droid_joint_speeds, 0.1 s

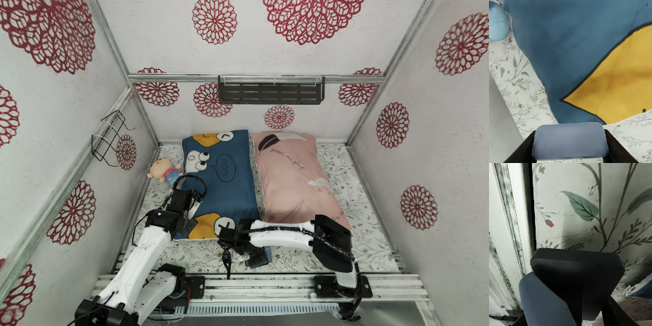R joints 74 116 84 -72 3 -27, 99 1 51, 1 -24 -97, 98 18 -3, 52. L joints -13 54 41 -54 -15 24, 212 299 130, 43 16 -89, -48 -80 -37, 60. Camera -127 64 892, 64 -1 -77, -1 -100 1

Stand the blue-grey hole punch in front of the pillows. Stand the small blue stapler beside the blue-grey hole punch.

[-0.01, 0.08, -0.12, 0.20, -0.03, 0.00, 0.49, -0.19, -0.18, -0.13, 0.06, -0.03, -0.22, 0.41]
